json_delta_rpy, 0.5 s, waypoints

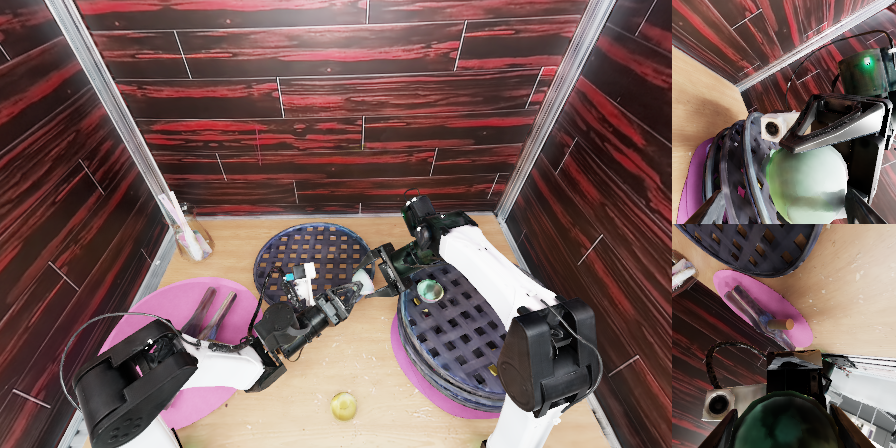R 325 -66 210, -7 79 -62, -74 -45 -50, 58. L 313 -39 201, 65 -75 8, -41 -27 87, 76. Camera -75 -27 796, 70 3 -71, 2 -100 -3

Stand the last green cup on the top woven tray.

{"right": {"position": {"x": -24.1, "y": -93.5, "z": -4.2}, "rotation": {"roll": -22.1, "pitch": -20.8, "yaw": 2.6}, "grip": 0.60}, "left": {"position": {"x": -48.7, "y": 17.3, "z": -33.9}, "rotation": {"roll": 25.6, "pitch": 5.5, "yaw": -3.6}, "grip": 0.81}}
